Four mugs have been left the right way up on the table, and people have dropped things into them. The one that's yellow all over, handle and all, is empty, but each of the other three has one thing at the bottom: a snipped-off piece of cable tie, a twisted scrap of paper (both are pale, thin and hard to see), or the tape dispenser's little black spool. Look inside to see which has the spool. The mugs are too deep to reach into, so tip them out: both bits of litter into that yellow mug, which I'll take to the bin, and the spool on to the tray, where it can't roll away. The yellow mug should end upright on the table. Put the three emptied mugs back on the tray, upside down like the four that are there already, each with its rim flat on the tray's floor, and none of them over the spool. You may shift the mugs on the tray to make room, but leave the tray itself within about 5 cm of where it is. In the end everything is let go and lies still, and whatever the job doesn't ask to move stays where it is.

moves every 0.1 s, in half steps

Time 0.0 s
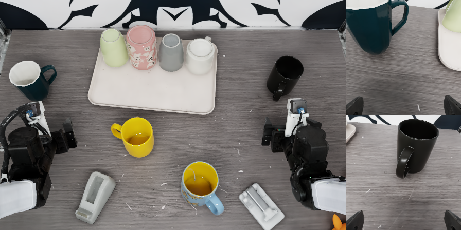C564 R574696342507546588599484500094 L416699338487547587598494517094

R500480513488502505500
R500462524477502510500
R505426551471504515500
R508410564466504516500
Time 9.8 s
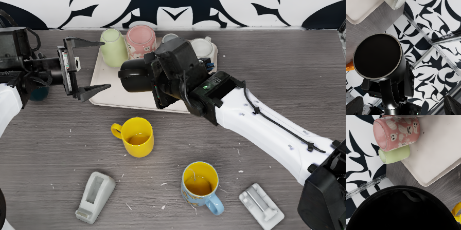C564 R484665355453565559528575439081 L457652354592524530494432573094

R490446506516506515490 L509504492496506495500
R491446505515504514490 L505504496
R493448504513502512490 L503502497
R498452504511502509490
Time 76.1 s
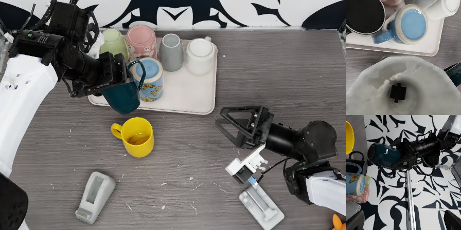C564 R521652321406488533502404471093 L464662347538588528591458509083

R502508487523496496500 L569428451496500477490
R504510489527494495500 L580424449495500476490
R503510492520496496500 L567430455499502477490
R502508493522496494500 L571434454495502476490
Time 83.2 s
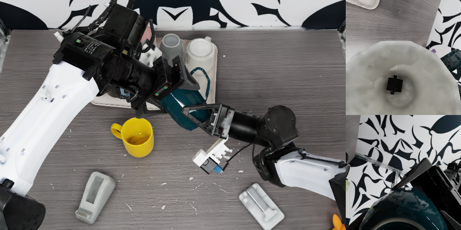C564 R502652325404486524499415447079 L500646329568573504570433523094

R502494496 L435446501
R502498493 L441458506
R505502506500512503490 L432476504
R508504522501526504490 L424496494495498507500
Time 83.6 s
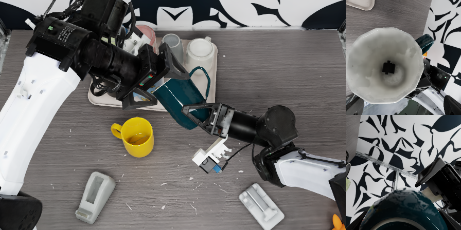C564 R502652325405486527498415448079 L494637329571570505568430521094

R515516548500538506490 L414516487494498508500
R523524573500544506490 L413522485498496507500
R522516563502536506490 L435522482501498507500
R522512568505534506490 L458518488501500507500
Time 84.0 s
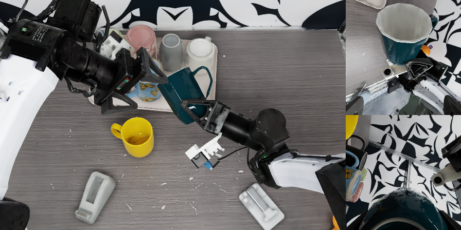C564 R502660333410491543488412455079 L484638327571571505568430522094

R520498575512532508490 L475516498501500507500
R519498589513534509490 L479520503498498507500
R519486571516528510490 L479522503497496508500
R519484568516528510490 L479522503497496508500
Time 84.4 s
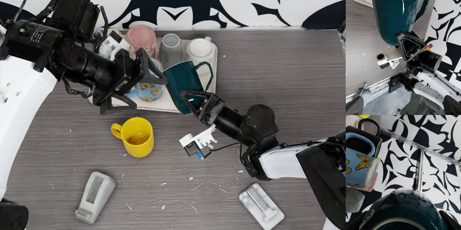C564 R502668343416493554481410460079 L484638326571571504568430521094

R517482572518530511490 L479518503497496508500
R514488586519532513490 L481512503498496507500
R515486572518528511490 L489508502500498506500
R513486560516528510490 L494506502
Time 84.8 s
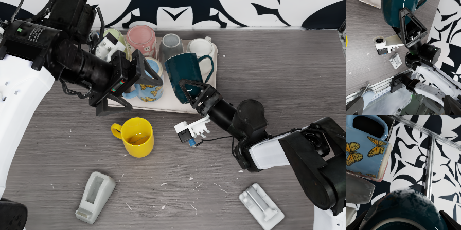C564 R503674355424494565476410463079 L482639326569572504570432523094

R509476553518526511490 L497504500
R505472551519526510490
R503472543519522510490
R503470531518518511490
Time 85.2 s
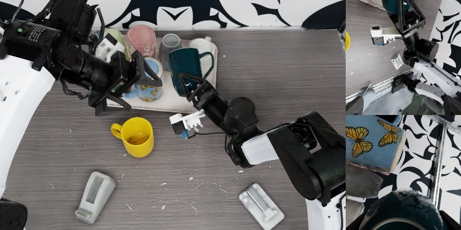C564 R502678362432494573471410466079 L481640326568573504570433523094

R504468526518518511490
R504466523518518511490
R503462519518518511490
R503460519518518511490
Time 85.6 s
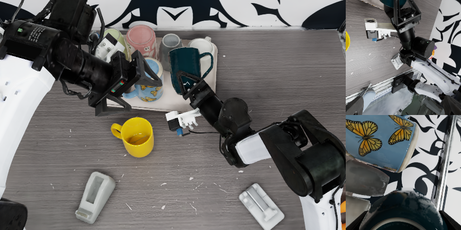C564 R502680365438495578468410469079 L481640326568573504570433523094

R506460519518520511490
R506462519518520511490
R506462516518516511490
R508458512518510511490
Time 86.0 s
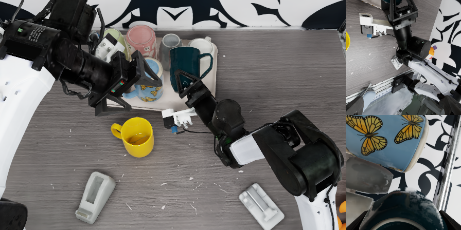C564 R501682367444495583466410472079 L481640326568573504570433523094

R508454509519506510490
R508450506519504510490
R505448503519502510490
R505450503518502511490
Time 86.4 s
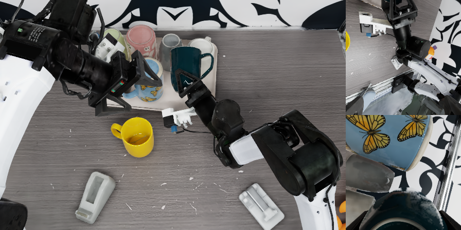C564 R501682367445495584465411472079 L481640326568573504570433523094

R504450502518502511490
R503452503518502511490
R504458502516500510490
R503470500512500508490
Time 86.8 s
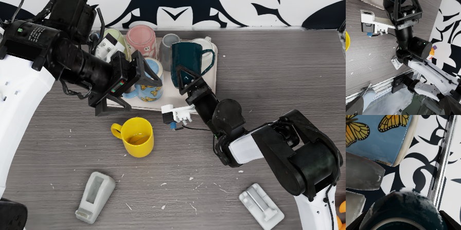C564 R502677367446488583468411467079 L481640326568573504570433523094

R503484500507500505490
hold
R501504502
R501508502
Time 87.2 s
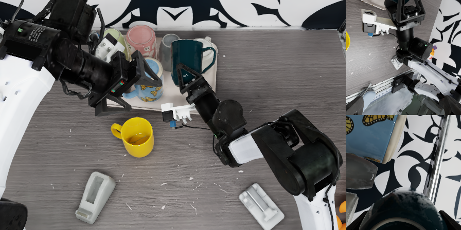C564 R502675367447484583470412464079 L481640326568573504570433523094

R501508502
R501506502
hold
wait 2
R490520498
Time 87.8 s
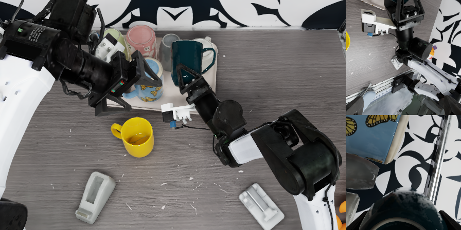C564 R502676367446485583470412464079 L481640326568573504570433523094

R482538497
R484550500483500499490
R487550498469500501490
R490536498463500503490
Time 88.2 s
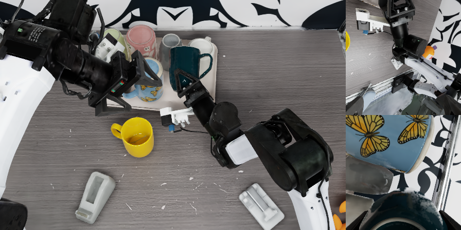C564 R500684368446492584468410471079 L481640326568573504570433523094

R493528501461502504490
R494518502463502506490
R494504502467502508490
R494496505468502509490
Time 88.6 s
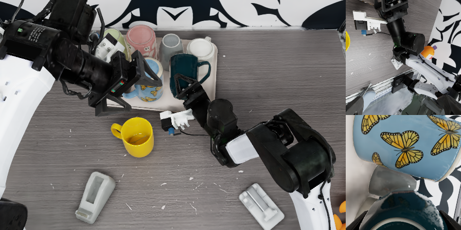C564 R501692369447507585467406488079 L481640326568573504570433523094

R495494507468502509490
R496496501468502509490
R497502497467502508490
R499494493466502506490
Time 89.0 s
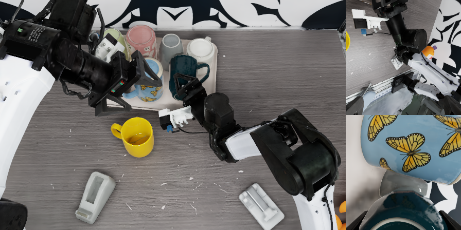C564 R500695370448518583469405502079 L481640326568573504570433523094

R498488491463500506490
R499484490463500506490
R496478490463500506490
R496474490464498507490
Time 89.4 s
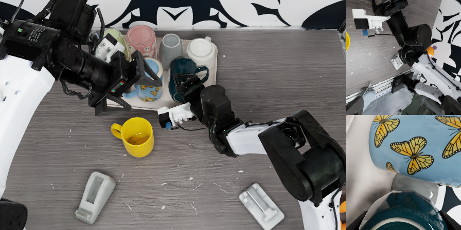C564 R500697370449533579470407520079 L481640326568573504570433523094

R496474490464498507490
R499476490461498507490
R500478487461500507490
R501474486456500507490
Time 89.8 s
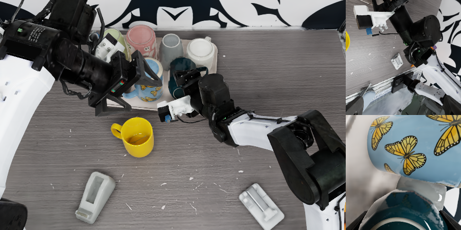C564 R500696371449545573472411535079 L481640326568573504570433523094

R500470484448498508490
R500462484445502510490
R503458482441506511490
R506450471443516517490
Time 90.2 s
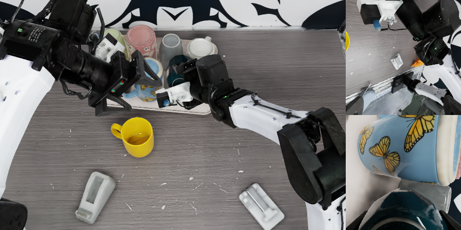C564 R499692374448557564477419553079 L481640326568573504570433523094

R511444461447526522490
R520438453451534523490
R523430453454538526490
R527424458457542527490
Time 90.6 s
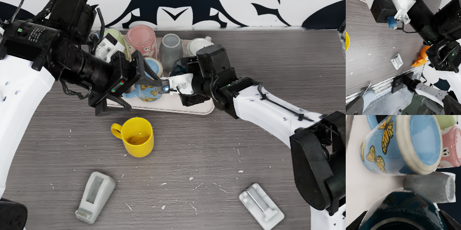C564 R501686371451564559494430571079 L481640326568573504570433523094

R533422461460546527490
R538430462461546526490
R541438462461546526490
R542452463460546527490
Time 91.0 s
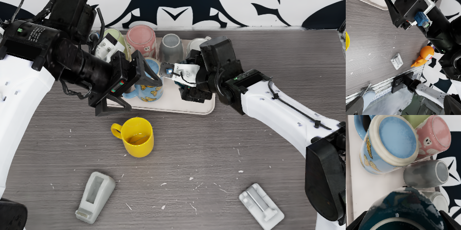C564 R504679369455567559518442580079 L481640326568573504570433523094

R542460466460546527490
R543470471460548527490
R542476475460546527490
R539484477461546526490
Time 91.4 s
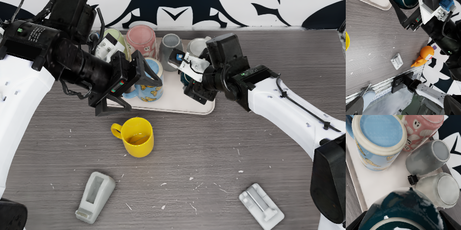C564 R510679368460572556541460582079 L481640326568573504570433523094

R536488480461546526490
R528496481463542527490
R521502482466538524490
R517508483467532520490
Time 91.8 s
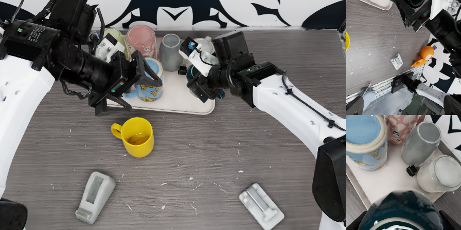C564 R515680368463575555561475575079 L481640326568573504570433523094

R510514481470526518490
R507518481472522516490
R506528479471520515490
R504532480469518513490
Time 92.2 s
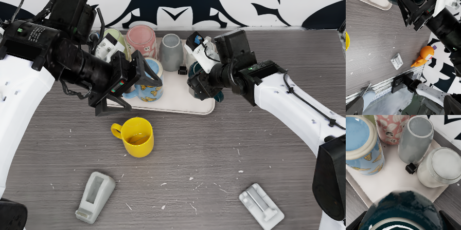C564 R516680369463575554571485569079 L481640326568573504570433523094

R504534480471516512490
R503526479475512508490
R503518476480506507490
R502512477483502504490
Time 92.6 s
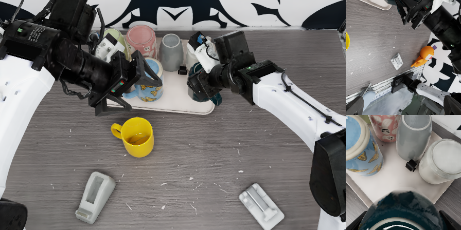C564 R516683369463577552575491566079 L481640326568573504570433523094

R502510477484502503490
R502510477486500502490
R502510477486500502490
R503510479487500500490
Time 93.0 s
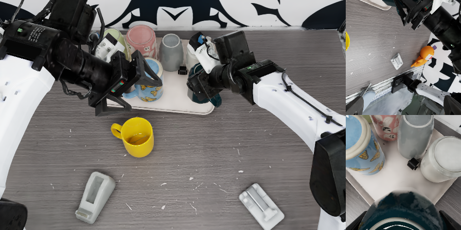C564 R516683368463578550575494565079 L481640326568573504570433523094

R503508485490500501490
R504504489494500500490
R500502494
R500500497
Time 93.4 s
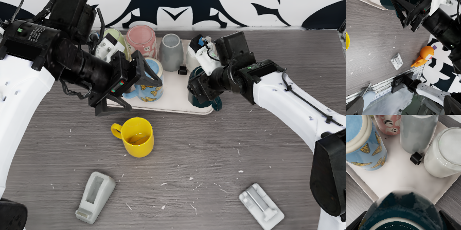C564 R516685366463580547575496566079 L481640326568573504570433523094

hold
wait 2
R485506510500496500490 L498512494504498510500
R472516519500490500490 L495524488507496520500
R461520531500488500490 L490534485511494528500
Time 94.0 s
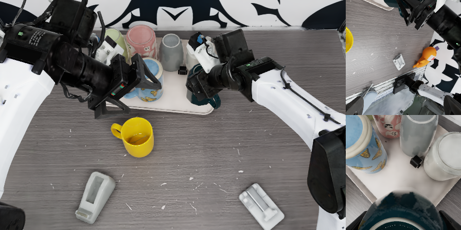C564 R515684369462579548575497566079 L481642325566575505573435523094

R457526532499486498490 L491536484513494534500
R460532524497486497490 L488538489516492537500
R460530518499484496490 L485542495517490538500
R468534506499484496490 L482544494517488538500
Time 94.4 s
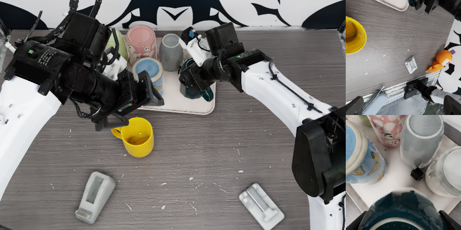C564 R510687375460579546573497569079 L481647320554584510581445520094

R476538500499484496490 L482544497517488538500
R483540493497488497490 L480540499518488540500
R486538493499490498490 L480538501518488540500
R488534495502492499490 L479540500518488540500
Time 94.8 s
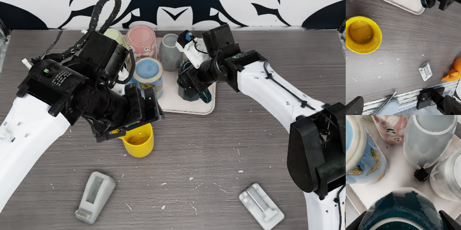C564 R509691375459580544571497571079 L481652316539591516589458518094

R489534496502494499490 L477540498518486540500
R490538495502494499490 L477538498518486540500
R491542492500494497490 L477536501518486540500
R492540491497494497490 L477534501520486538500
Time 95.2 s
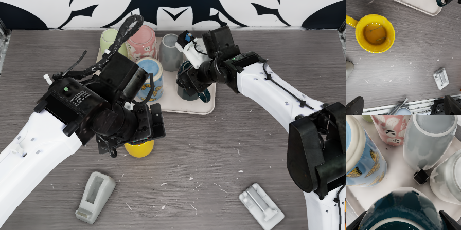C564 R509692376458579545570497571079 L480658312524595522594472518094

R492536491497494497490 L476536500518486540500
R492532491499494498515 L477524504516488531500
R492528491500494497515 L479510513513490521500
R492528491500494497512 L479502518512490514500
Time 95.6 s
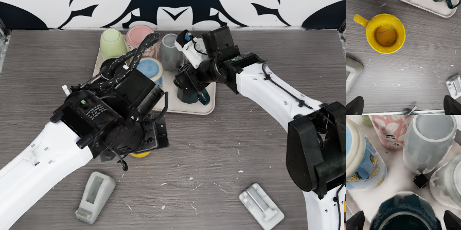C564 R508691377457577547570496571093 L480662310513596527596482519094

R498538483495494494500 L482500516509492511500
R502542477491496492500 L485502513508494509500
R500538479491496492500 L486502512507496508500
R507518478492498494500 L489502509505496506500
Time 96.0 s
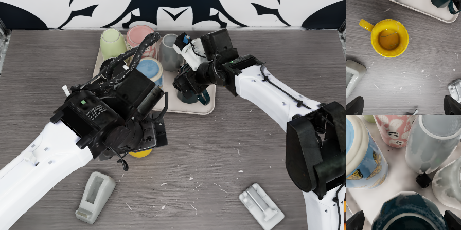C564 R507693376456578546568496573093 L478662312510595529596484521094

R516504478493500495500 L494500505504498505500
R528484471493500495500 L497500503
R537460466
R543432461
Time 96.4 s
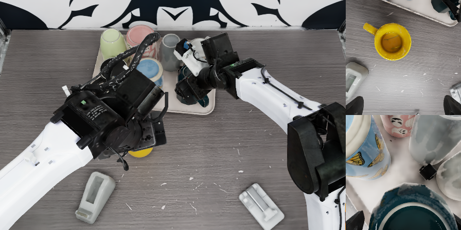C564 R509695372458580543567496574093 L477662312508595531596485522094

R544416465
R539416469
R534432476
R534450478
